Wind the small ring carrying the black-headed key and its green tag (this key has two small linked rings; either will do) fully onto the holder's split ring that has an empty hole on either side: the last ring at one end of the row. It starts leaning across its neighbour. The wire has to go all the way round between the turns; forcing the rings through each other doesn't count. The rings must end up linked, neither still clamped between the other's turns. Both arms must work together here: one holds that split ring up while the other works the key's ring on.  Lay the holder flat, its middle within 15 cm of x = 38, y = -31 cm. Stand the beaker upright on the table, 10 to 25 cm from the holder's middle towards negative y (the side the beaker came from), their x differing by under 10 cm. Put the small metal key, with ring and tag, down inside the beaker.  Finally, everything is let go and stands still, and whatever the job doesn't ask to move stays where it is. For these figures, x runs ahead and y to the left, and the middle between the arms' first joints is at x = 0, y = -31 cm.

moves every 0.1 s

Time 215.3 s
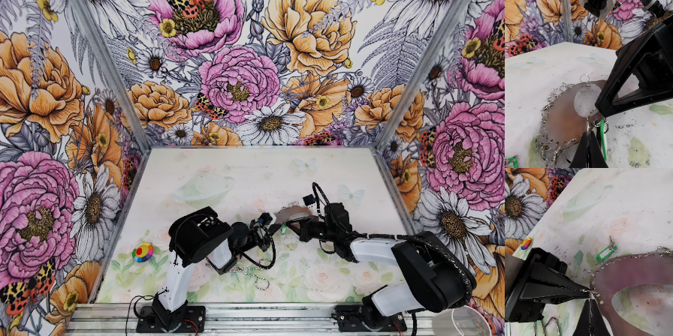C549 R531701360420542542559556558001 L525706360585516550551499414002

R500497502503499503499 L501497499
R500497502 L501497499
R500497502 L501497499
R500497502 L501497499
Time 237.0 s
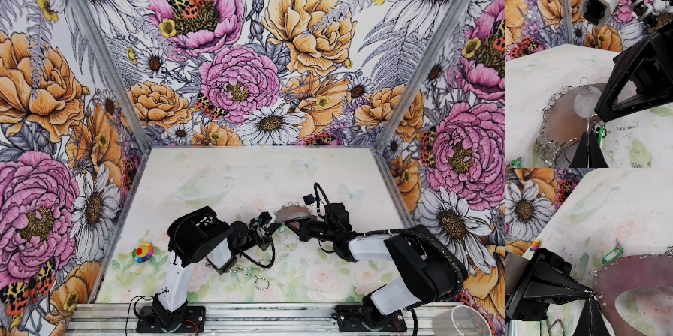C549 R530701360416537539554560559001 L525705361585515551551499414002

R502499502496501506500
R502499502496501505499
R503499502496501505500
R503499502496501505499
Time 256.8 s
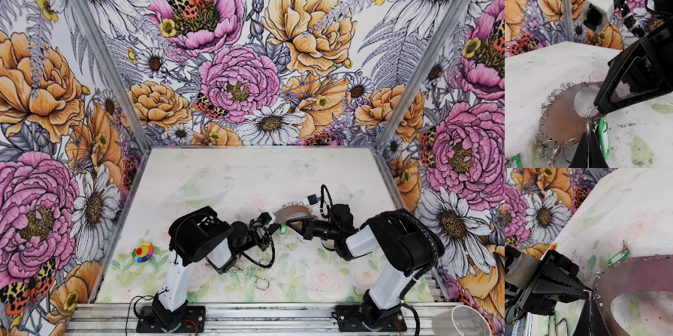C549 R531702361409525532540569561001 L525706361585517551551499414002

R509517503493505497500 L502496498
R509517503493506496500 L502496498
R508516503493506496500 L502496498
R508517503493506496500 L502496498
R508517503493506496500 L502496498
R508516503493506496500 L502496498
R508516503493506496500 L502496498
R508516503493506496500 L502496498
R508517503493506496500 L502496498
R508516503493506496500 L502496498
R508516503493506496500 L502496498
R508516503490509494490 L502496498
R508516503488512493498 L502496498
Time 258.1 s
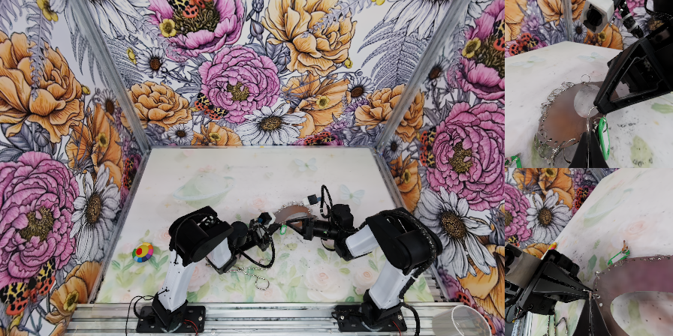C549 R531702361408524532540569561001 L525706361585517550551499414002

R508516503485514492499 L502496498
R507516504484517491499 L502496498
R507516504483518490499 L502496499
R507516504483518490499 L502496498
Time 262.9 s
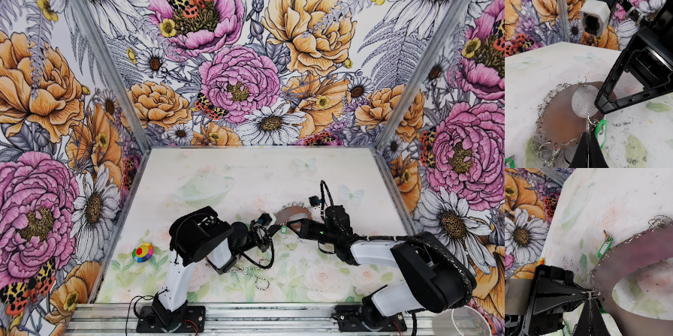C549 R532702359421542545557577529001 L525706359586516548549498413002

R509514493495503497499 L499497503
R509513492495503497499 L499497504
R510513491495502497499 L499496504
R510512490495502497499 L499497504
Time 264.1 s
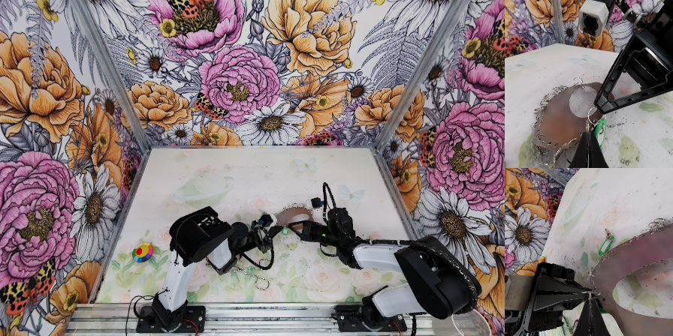C549 R533701358420540545556577531001 L527705358588515545546498411002

R507514492494502497499 L495499510500494501500
R507514492494502497499 L495499510500494501500
R507513492494502497499 L495499510500494501500
R507513492494502497499 L495499510500494501500
R507514492494502497499 L495499510500494501500
R507514492494502497499 L495499509500494501500
R507514492494502497499 L496499509500494501500
R507513492494502497499 L496499509500494501500
R507513492494502497499 L496499509500495501500
R506513492494501497499 L495499509500495500500
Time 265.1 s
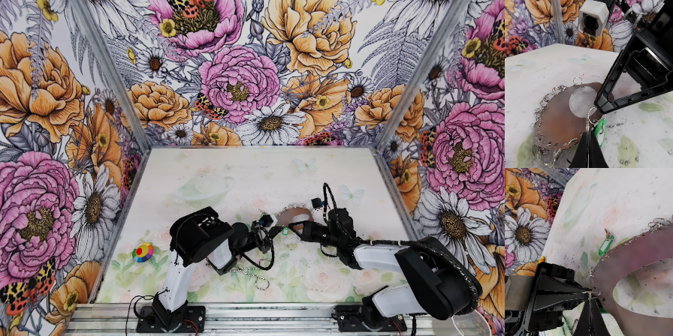C549 R533701357420540545556577531001 L527705358588515545546498411002

R506513493494501497499 L496499508500495500500
R506513493494501497499 L496499508500495500500
R506513493494501497499 L496499508500495500500
R506513493494501497499 L496499508500495500500
R506513493494501497499 L496499508500495500500
R506513493494501497499 L496499507500495500500
R504509496495501497499 L496497508501496500500
R502504500496500497499 L496494509501496499500
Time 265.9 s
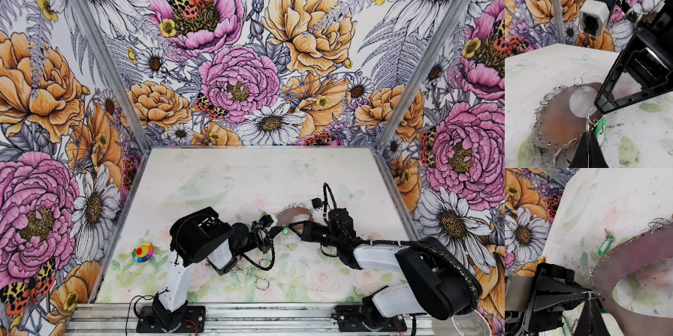C549 R533701357420540545556577531001 L527705358588515546546498411002

R501499504497500496499 L496491511501496498500
R499494507498499496499 L497487512502496497500
R499490509499499496499 L497485513502496497500
R499488510500499496499 L498484512502497496500
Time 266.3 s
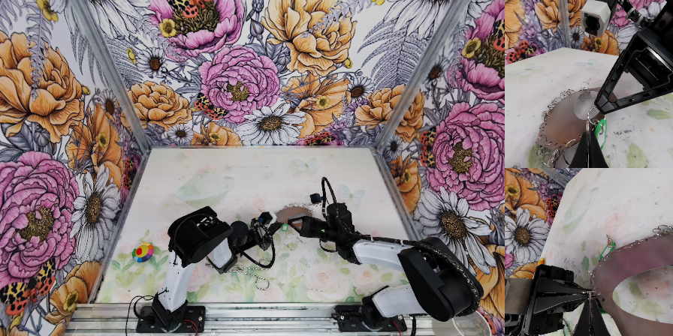C549 R532698361421541545558575532001 L526703361586512550550500413002

R499486511500499495499 L500484511502498496500
R499484512500499495499 L502485510501499496500
R501484511501499495499 L503484510501500495500
R502484510501499495499 L504484509502502495500
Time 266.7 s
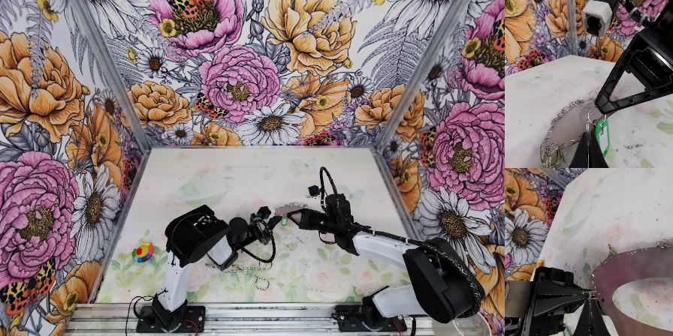C549 R532694365422544545560572534001 L526698365584508553553500415002

R504485509502499495499 L506484508502503495500
R504484509502500495499 L507484508502503495500
R505485509501500495499 L508484508502503495500
R506485509501500495499 L508485508501504495500
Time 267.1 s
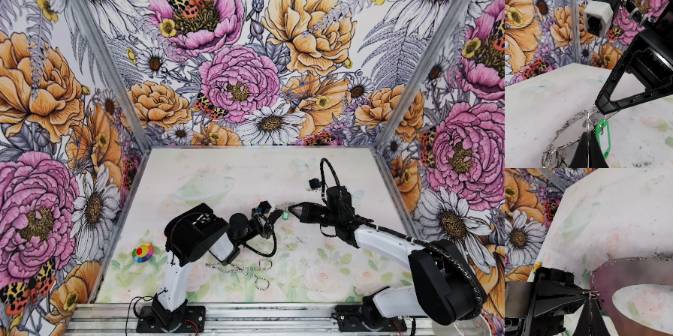C549 R533689369424545546563569536001 L527694369584502554554500416002

R506486510501500495499 L509486509501504496500
R507488509501500494499 L510488508501505496500
R507490509500500494499 L511490507501505496500
R508492508500500494499 L511492507501505496500
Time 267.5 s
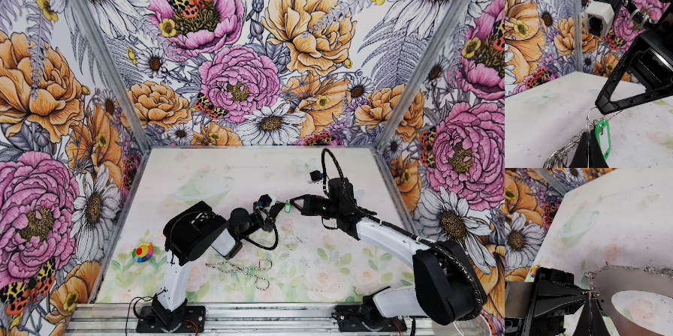C549 R534684373425546548565565539001 L529689373584497555555500416002

R508495508499500495499 L511494507501505497500
R508498508499500495499 L512497506500505497500
R507500507498500495499 L511499505500505498500
R506501506498500496499 L510501504500505498500
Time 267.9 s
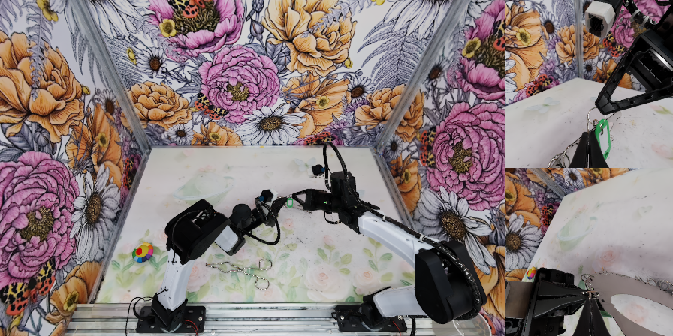C549 R536681376427548549568562540001 L531686376584493555555499416002

R505503504498500497499 L508502502500505499500
R504504501497500497499 L507504499500505500500
R502505500497500498499 L505505498499505500500
R502505500497500498499 L505505498499504500500
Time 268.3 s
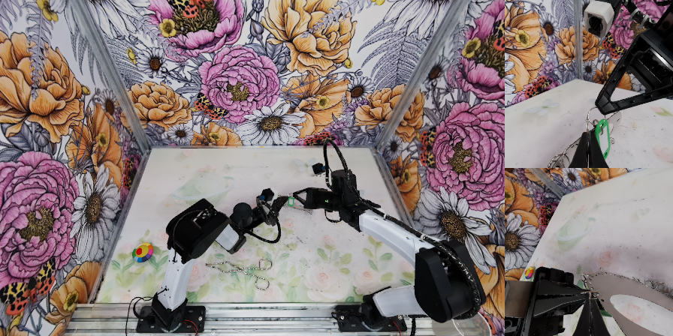C549 R537680376428549549568561540001 L531685377584493554554499416002

R502505500497500499499 L505505498499504500500
R502505500497500499499 L505505498499504500500
R502505500497500499499 L505505498499504500500
R502505500497500499499 L505505498499504500500
R502505500497500499499 L505505498499504500500
R501505500497500499499 L504504498500504500500
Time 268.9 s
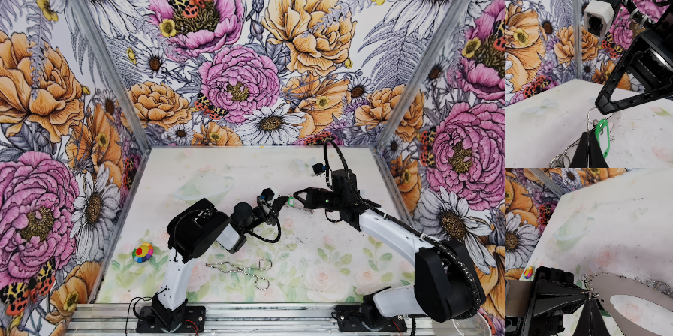C549 R537681377428549549569561540001 L532686377584493553553499415002

R500503500 L503503497500503500500
L502501498
L502499498
L502499498
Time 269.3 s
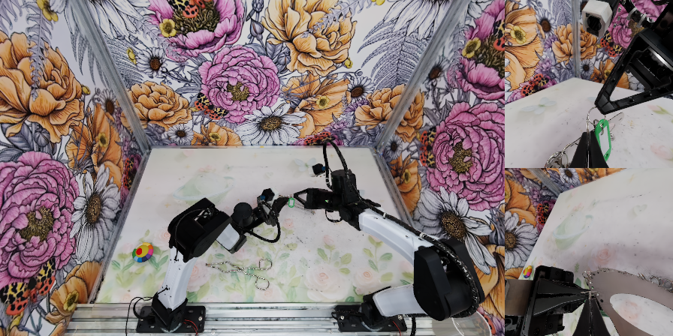C549 R537682377428550548569561539001 L532687377585493552552498415002

L502499498
L502499498
L502499498
L502499498
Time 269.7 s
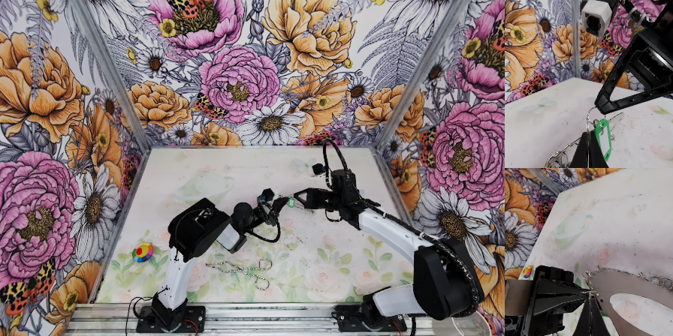C549 R538682377428551548569561539001 L532687377585493552552498415002

L501499498
L501498499
hold
L500498499
hold
hold
L501498499
L501498499
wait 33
R501501500501498502499
R503503501502495505499
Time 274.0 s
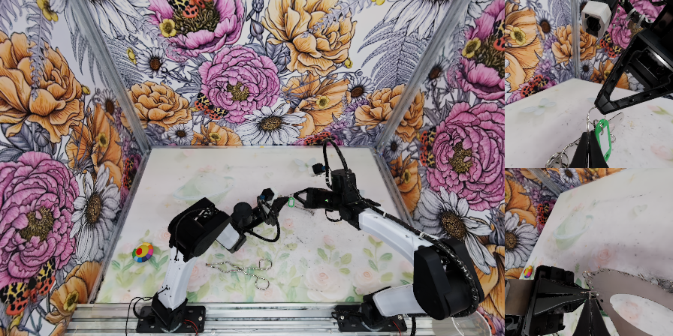C549 R537681377428550548568562539001 L532686377585492552552498415002

R504504501503492507499
R505507500503491508499 L500502499
R506508500504491508499 L500502498
R507508501504492507499 L500502498
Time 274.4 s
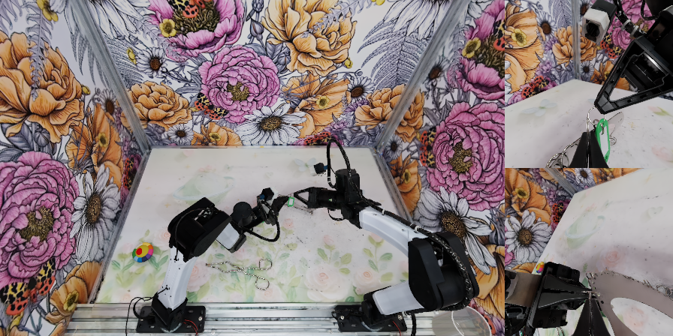C549 R538681377419541542558567547001 L532686378585492552552499415002

R507508500500498504499 L500502498
R506508500496504500499 L501502498
R507508500492509498499 L501502498
R507509500489512497499 L500502498
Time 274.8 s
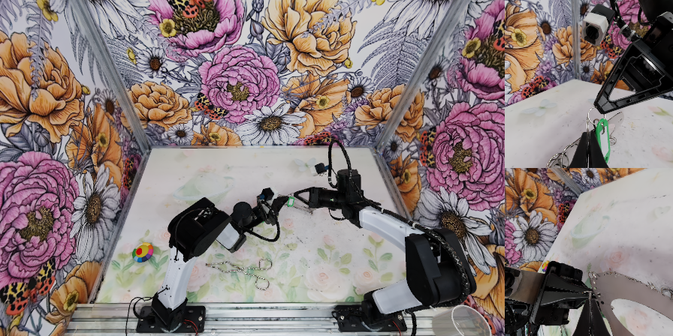C549 R538681377417539540555570546001 L532686378585492552552499415002

R507509501487515495499 L500502498
R508509501486516494499 L500502498
R508510502486516494499 L501502498
R509510502485516494499 L500502499
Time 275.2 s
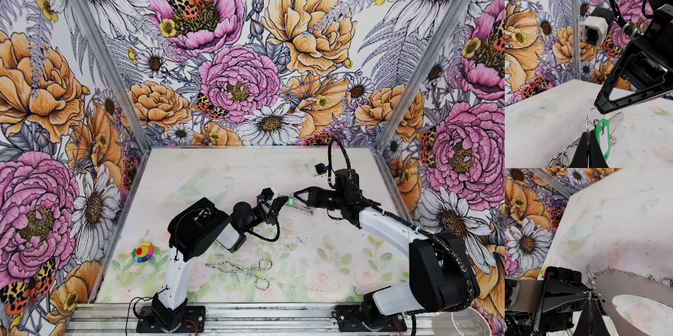C549 R537681377422544544560572534001 L532686378585492552552498415002

R509510502488514494499 L501502498
R509510501491511495499 L501502498
R510510501494509495499 L501502498
R510510501495507495499 L501502498
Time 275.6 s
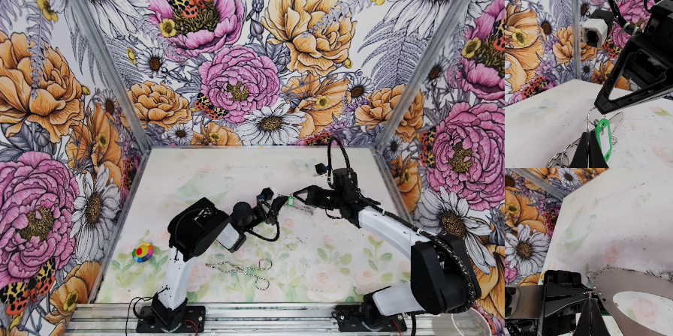C549 R537681377424547545562574527001 L532686378585492552552498415002

R510510501496507495499 L501502498
R510510501496506495499 L501502498
R510510501496506495499 L501502498
R510510501496506495499 L501502498
R510510501497506495499 L501502498
R510510501497506495499 L501502498
R509509500498505495499 L501502498
R508508499500503495499 L501502498
R507507497502502495499 L501502498
R506505496504500495499 L501502498
R505504495505499495499 L500502499
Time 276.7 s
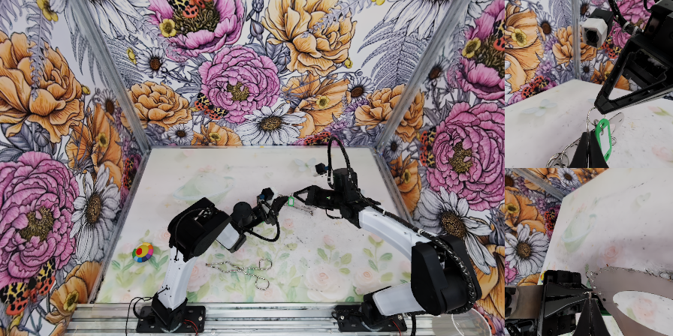C549 R537681377425548545563573527001 L532686377585492552552499415002

R504503494506498495499 L500502499
R503502493507497495499 L500502499
R502501493507497496499 L500503500
R501502494506497496499 L499503500
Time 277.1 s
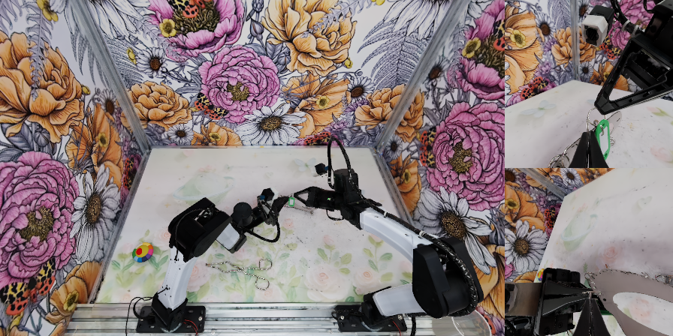C549 R538681376425547545563570532001 L532686377585491551552499414002

R501502495505498497499 L499503501
R501502495504499498499 L499504501
R501502495503499498499 L499504501
R501502495502499498499 L499504501
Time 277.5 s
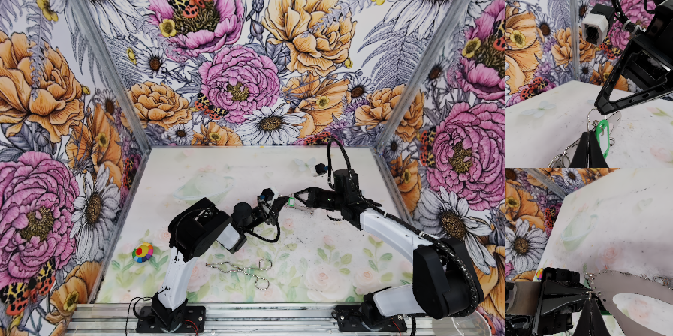C549 R538681376425547546564569534001 L532686377585491551551499414002

R501502495502499498499 L498504501
R501502495 L498504501
R501502495 L499504501
R501502495 L499504501
R501502495 L498504502
R501502496 L498504502
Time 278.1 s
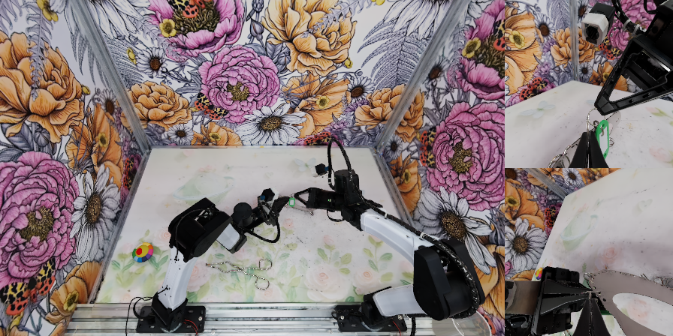C549 R538680376425547546564568535001 L532686376586491551551499414002

R500502497 L498504502
R500503498 L497504503
R500503498 L497505504
R500502498 L497504504
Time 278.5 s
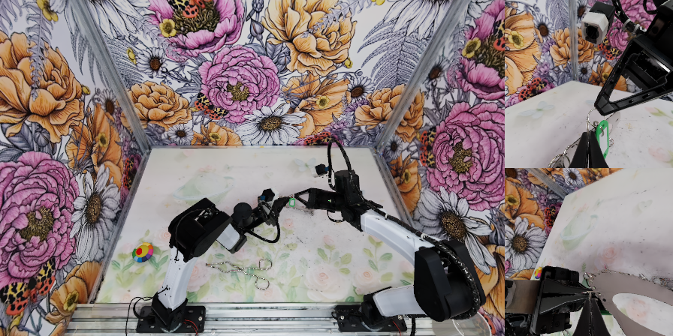C549 R538680376425547546564568536001 L533685376586491550551499414002

R500502498 L497504504
R500503498 L497505504
R500502498 L497504504
R500502498 L497504504
R500502498 L497505504
R500503498 L497505504
R500503498 L497504504
R500502498 L497504504
R500502498 L497504504
R500502498 L497504504
R500502498 L497505504
R500502498 L497505504
R499502498 L497504504
R499502499 L497505504
R500502499 L497504504
R500502499 L497505504
R500502497 L497504504
R501501496 L497504504
R502501495 L497504504
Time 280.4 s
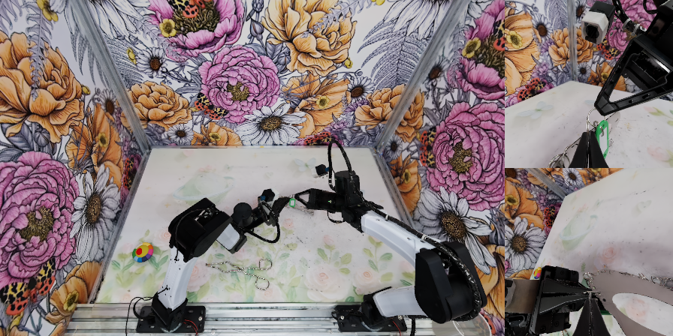C549 R538680375425547547565567536001 L533685376586491550550499413002

R502501494 L497504505498498501500
R502500493 L496505505498497501500
R502500493 L496505506498497501500
R502500492 L495505507498497501500
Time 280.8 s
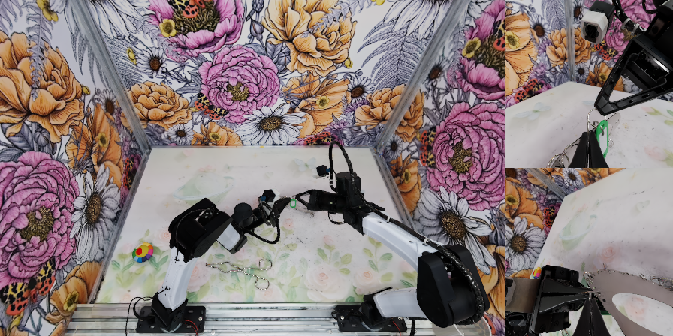C549 R539680374426547548565567536001 L533685375587491548548499413002

R502500492 L494505508498496502500
R502500493 L494505509498496502500
R501500494 L494506510498495502500
R500500495 L493506511498495502500
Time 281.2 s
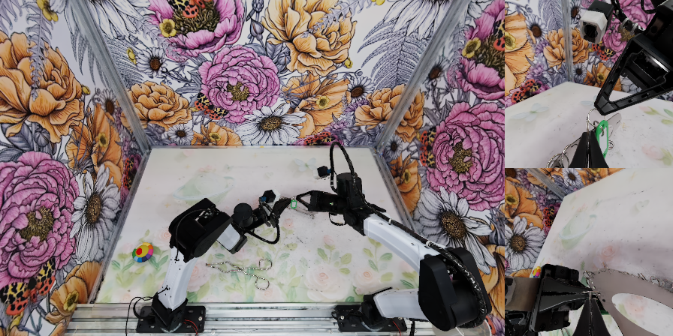C549 R539680373426547548566566536001 L534685374588490547547500412002

R500500495 L493506511497494502500
R500500495 L493506511497494502500
R500500496 L493506511497494502500
R500500496 L493506511497494502500
R500500496 L493506511497494502500
R500500496 L493506510498495502500
R500500496 L494506509498495502500
R500500496 L495505508498496502500
R500500496 L495505508498496501500
R500500496 L495505508497496501500
R500500497 L495505508498496501500
